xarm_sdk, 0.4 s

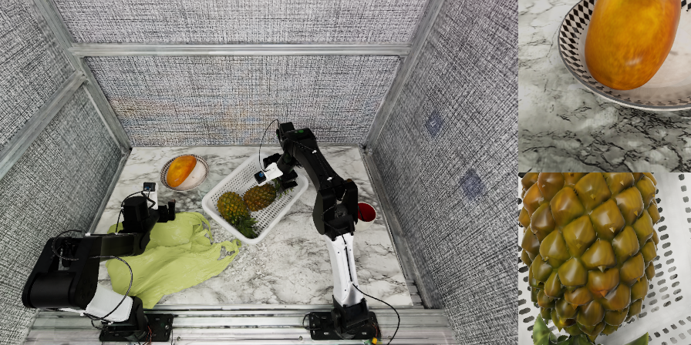R 450 -114 127, 7 34 -94, 83 50 24, 93. L 392 310 77, 88 1 -48, -1 -100 -4, 93. Camera -125 -58 868, 64 0 -77, -1 -100 0
right.set_servo_cartesian([450.2, -114.1, 127.3, 165.5, -14.4, 124.9])
right.set_gripper_position(850)
left.set_servo_cartesian([392.0, 309.9, 77.2, -175.2, -61.4, -5.0])
left.set_gripper_position(850)

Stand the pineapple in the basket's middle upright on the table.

right.set_servo_cartesian([449.9, -105.3, 77.4, 168.9, -14.5, 123.0])
